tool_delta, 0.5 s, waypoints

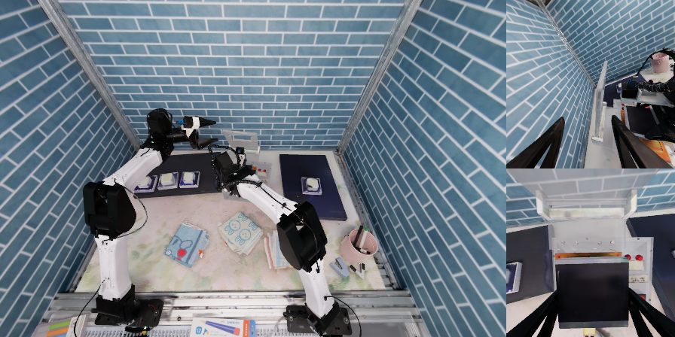R -47 641 504, 10 68 72, 99 -1 -13, 87. L -146 473 577, 98 1 19, 16 48 -86, 66. Camera 800, 1 77 64, 100 -1 0

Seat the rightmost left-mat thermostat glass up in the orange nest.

R497495512501501502459 L500500500501500499501
